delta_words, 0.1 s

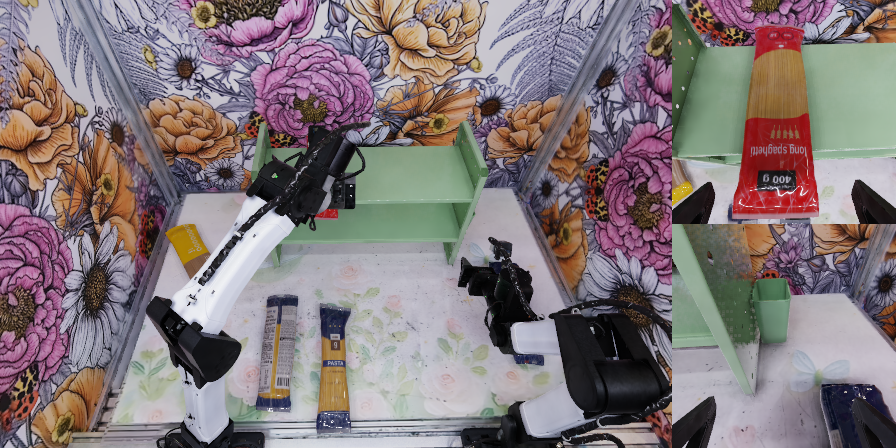R 368 784 530, 6 31 95, 100 1 -7, 94. L -35 533 544, 2 65 76, 100 0 -2, 94. Camera 894, 0 77 64, 100 0 0

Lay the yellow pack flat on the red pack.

R right 0 L left 20 down 5 near 44 ccw 2 open 1
